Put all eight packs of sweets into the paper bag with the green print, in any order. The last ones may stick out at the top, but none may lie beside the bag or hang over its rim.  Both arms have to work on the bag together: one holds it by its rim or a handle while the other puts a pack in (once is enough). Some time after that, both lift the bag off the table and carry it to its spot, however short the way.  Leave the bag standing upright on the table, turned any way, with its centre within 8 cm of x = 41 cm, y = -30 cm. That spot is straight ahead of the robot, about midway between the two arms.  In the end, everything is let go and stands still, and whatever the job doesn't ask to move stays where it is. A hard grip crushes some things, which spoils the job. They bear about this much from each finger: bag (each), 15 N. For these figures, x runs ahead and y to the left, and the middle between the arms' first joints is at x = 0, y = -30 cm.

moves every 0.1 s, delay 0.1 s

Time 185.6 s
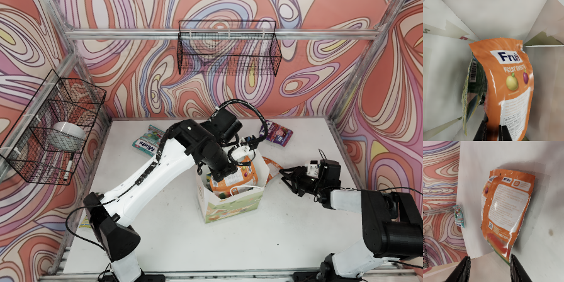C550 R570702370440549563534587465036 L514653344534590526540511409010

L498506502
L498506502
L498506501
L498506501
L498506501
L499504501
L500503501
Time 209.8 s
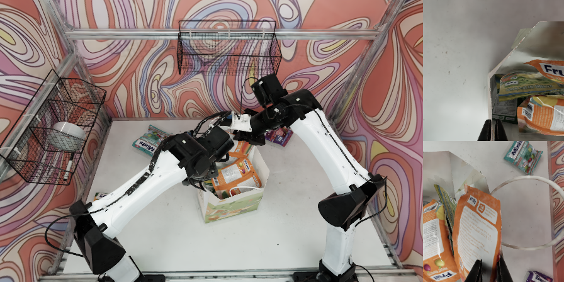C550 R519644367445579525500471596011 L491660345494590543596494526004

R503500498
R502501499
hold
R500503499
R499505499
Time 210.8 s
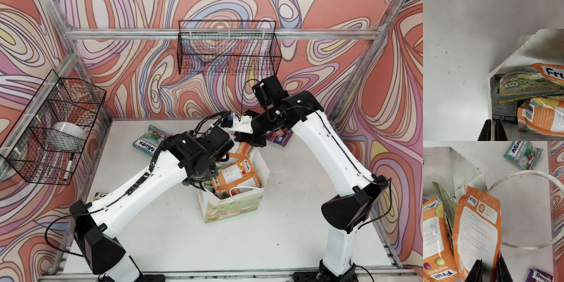C550 R520645367445580525501470595011 L491660345494590543596494526004

R496515500499499498500
R497515500
R497515500499499498500
R497517499
R498516499499498498500
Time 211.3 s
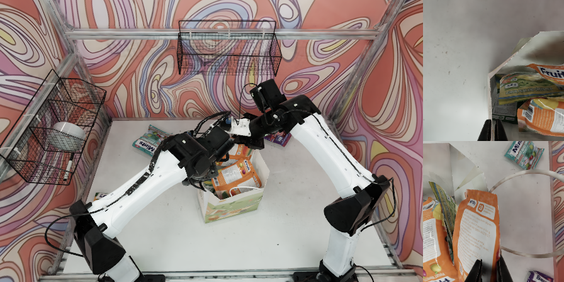C550 R519647367445579526500469595011 L491660345494590543596494526004

R498517499499498497500
R498519498498498497500
R498520498498498497500
R499521497498498497500
R499523497497498497500
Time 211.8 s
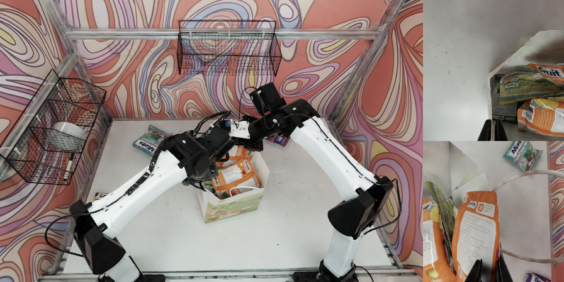C550 R518649367444578528499466594011 L491660345494590543596494526004

R499524497497498496500
R499525496496498496500
R499526495496498496500
R500525494495498496500
R501523494495499496500
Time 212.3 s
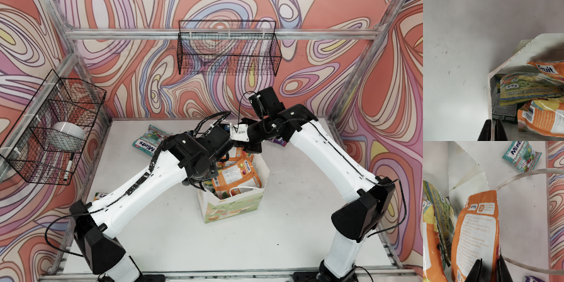C550 R518651367443577529498463593011 L491660345494590543596494526004

R501522494494499495500
R501521494493499495500
R502520494493499495500
R502520494493499495500
R502520494493499495500
R502520494493499495500
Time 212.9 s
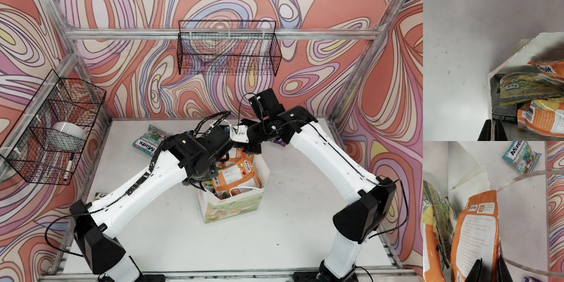C550 R517652367443577530498462593011 L491660345494590543596494526004

R501519495494500496500
R501517496494500496500
R502515497495500497500
R503512498495501497500
R504509497496501498500
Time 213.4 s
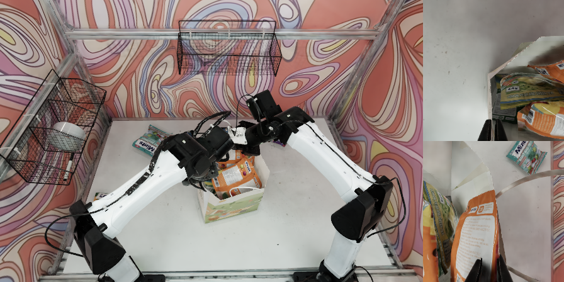C550 R517655366445579527495465594011 L491660345494590543596494526004

R503503500
R501493503
R500489504504501502500
R499489505504501503500
R499489505504501503500
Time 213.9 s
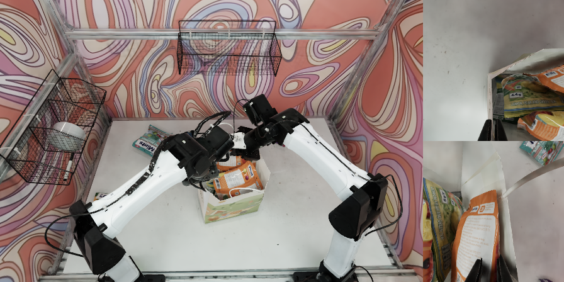C550 R518660364448583522494471596011 L491660345495590543597494525004

R499489504504500503500
R499489504504500503500
R499489504504500503500
R499489504504500503500
R498490504504500502500
R498490503504500502500
R498491503504500502500
R498491503503500502500
R498493503503500502500
R498496502
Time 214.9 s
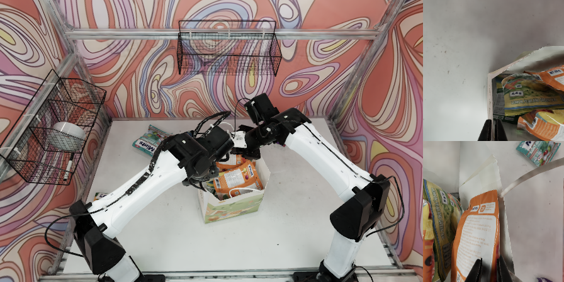C550 R518658365447582523495470595011 L491660345495590543596493526004

R498497502
R499498502
hold
hold
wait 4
R499503500
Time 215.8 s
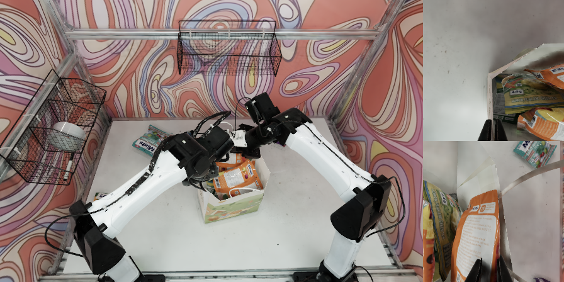C550 R517657365446581525496468595011 L491660345495590543596493526004

R499506500
R500507499
R500511499500499499500
R500514498
R500515498
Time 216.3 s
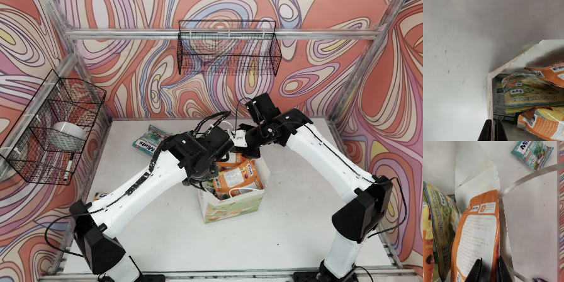C550 R517657365445580526496466594011 L491660345495590543596493526004

R500517498
R501519497499499497500
R501519497499499497500
R501520496499499497500
R501521496499498497500
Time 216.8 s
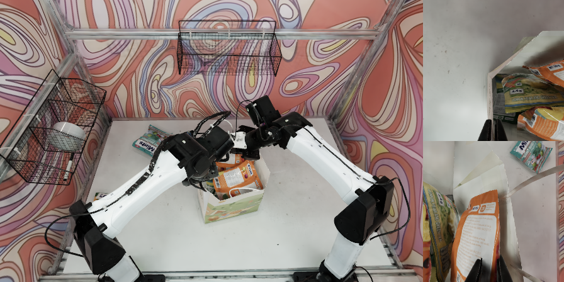C550 R517659366445579527496465594011 L491660345495590543596493526004

R501519496498498497500
R501520496498498496500
R501521496498499496500
R501521496498499496500
R501519495498499496500
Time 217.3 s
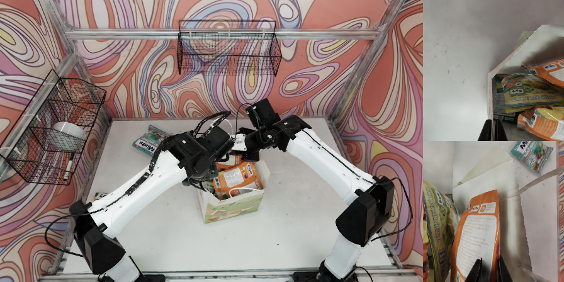C550 R517661366444578528496464593011 L491660345495590543596493526004

R501515496498499497500
R501514495498499497500
R501514495498499497500
R501513495498499497500
R501512495498499496500
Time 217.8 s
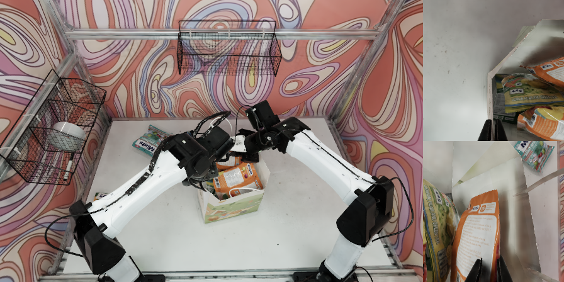C550 R517662366444578528496464593011 L491660345495590543596493526004

R502511496498499497500
R503509496497499497500
R503508496497500498500
R502506496497500498500
R502506496497500498500
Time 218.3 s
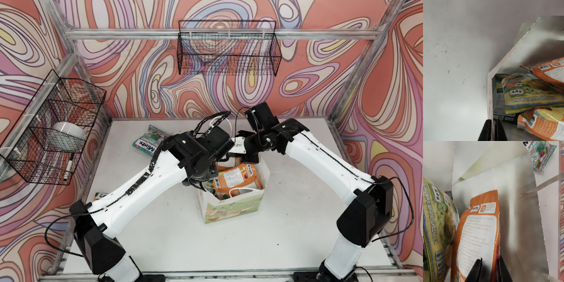C550 R517664366445579528495463593011 L491660345495590543596493526004

R502506497497500498500
R502506497497500498500
R502505497497500498500
R502505497
R501505497
R501504498
R500503499
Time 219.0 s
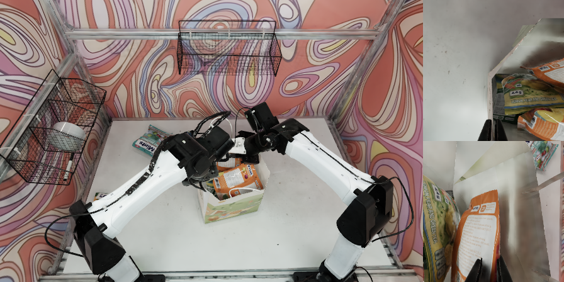C550 R517664365446579528494464593011 L491660345495590543596494526004

R501503500
R500502500
R500502500
hold
hold
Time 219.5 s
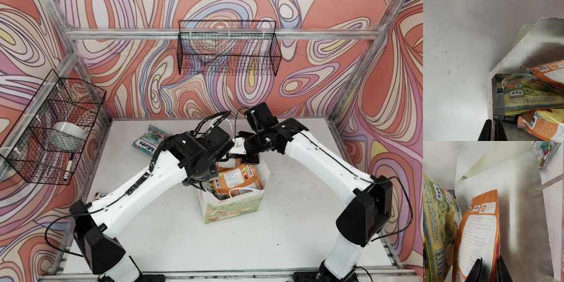C550 R518664365446580527494465593011 L491660345495590543596494526004

hold
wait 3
R501500498500500500507
R501499496500500500507
R502499495501500500514
R501498494501500501510
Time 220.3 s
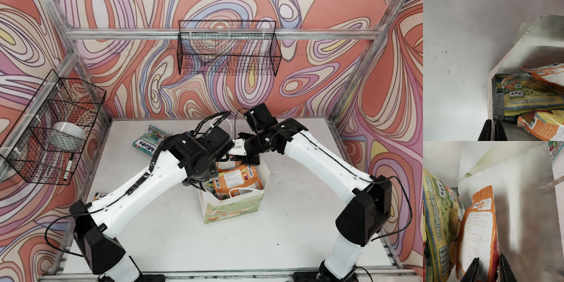C550 R518666364448582525493467594019 L491660345495590543596494526004

R501484495501500502506
R500470494
R501452502499502503500
R500440512498505506500
R510450515496511507500
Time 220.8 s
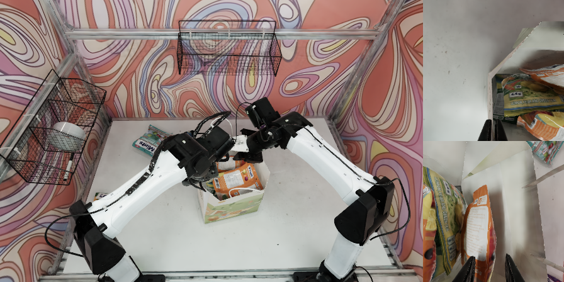C550 R520658364450583525495468595027 L491660345494590543596494526004

R523469510493516506500
R531484501490519505513
R530485500492521506513
R524480500496523507517
R521476499498524508511
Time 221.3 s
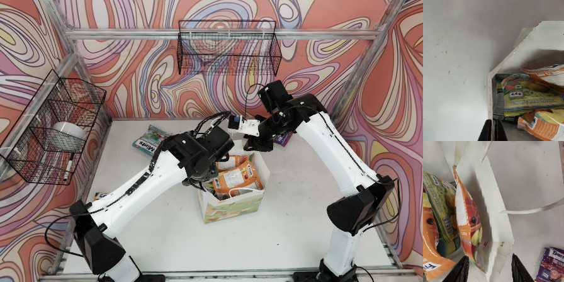C550 R530651367456586525517480597041 L491660345494590543596494526004

R517475496500525508506
R514477496500526508500
R511481496499526508500
R508483497499527508500
R506485496499527508500
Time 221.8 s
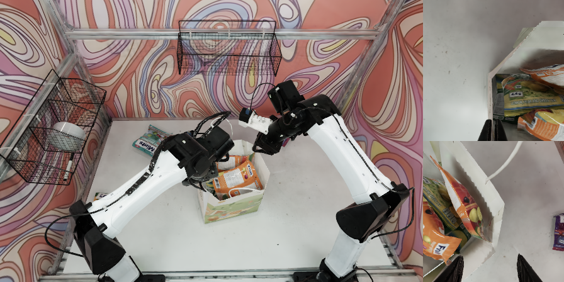C550 R538649365464588531547489588049 L491660345494590543596494526004

R505486495500527508500
R502486492501527508500
R500486491501527509500
R499487492501527509500
R499488493501527510500
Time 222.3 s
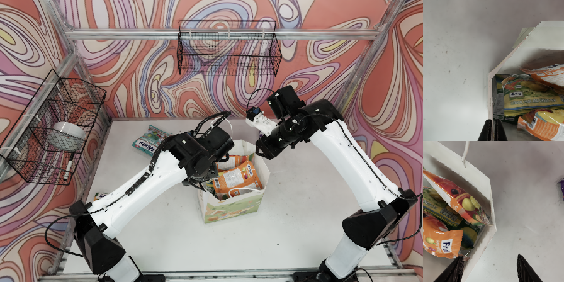C550 R542650361474590534574496568049 L491660345494590543596494526004

R498490493502526509500
R498490494502523509500
R497489496504520509500
R497489497504518509500
R497490497504517509500
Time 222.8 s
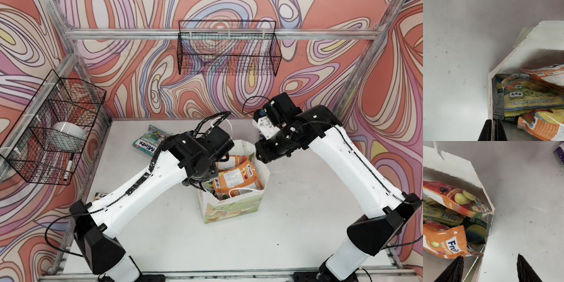C550 R544652357482592535590501543049 L491660345494590543596494526004

R496489497505516509500
R495489498505513508500
R494487500506509507500
R494486503507505507500
R494486504507502507500
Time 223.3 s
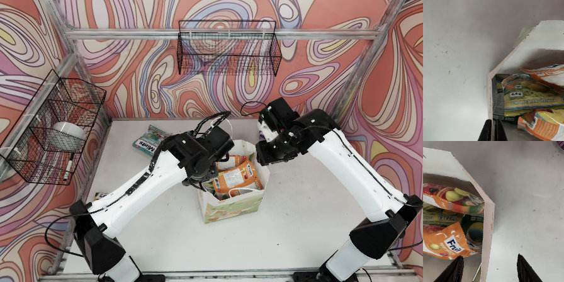C550 R544653354487593535596504527049 L491660345494590543596494526004

R493486504507500506500
R493486504508500506500
R493487505507499506500
R493489505506499505500
R494494506504499503500
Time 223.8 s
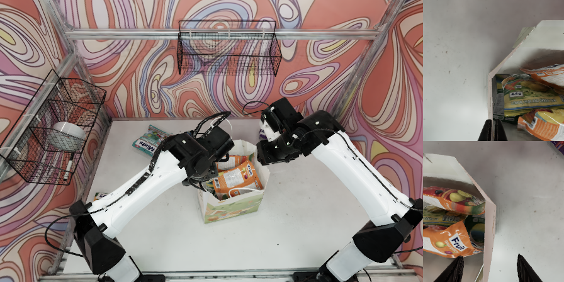C550 R544650354484591539596506526049 L491660345494590543596494526004

R495498505
R496500503
R498501501
R499502500
hold
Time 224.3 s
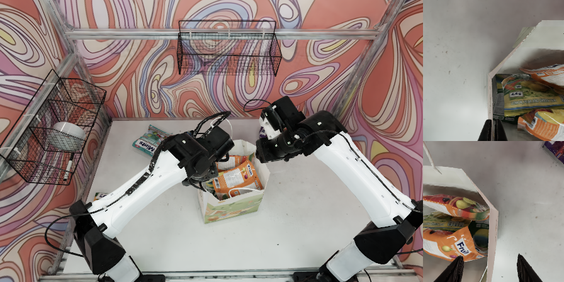C550 R543649355482589542596507526049 L491660345494590543596494526003

R499502500
R499502500
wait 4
R498507500499500500495
R497512500500500500495
R496517501500500500495
R496518502500501501495
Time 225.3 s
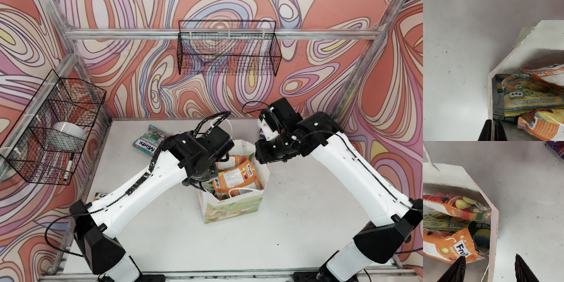C550 R542652355483590540596507527044 L491660345494590543596494526003

R497511505502501502495
R497506506503501502495
R498503506503501503495
R499500505503501502495
R500501504503501502495
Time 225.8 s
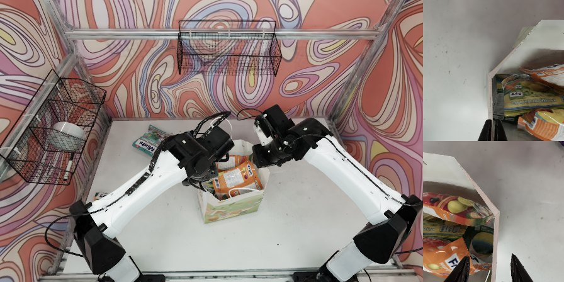C550 R541658356483591539596506527036 L491660345494590543596494526003

R500502504502501502495
R500505504502501501495
R500504504502501501495
R501502504502501501495
R502500503502501501495
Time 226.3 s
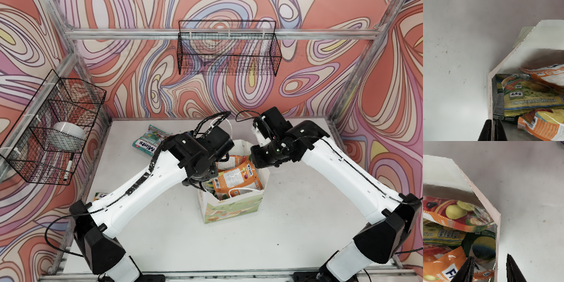C550 R540661358482590540596507528028 L491660345494590543596494526003

R502499502502501501495
R503499501501501501495
R503499501501501501495
R503498501501501501495
R503498500501501501495
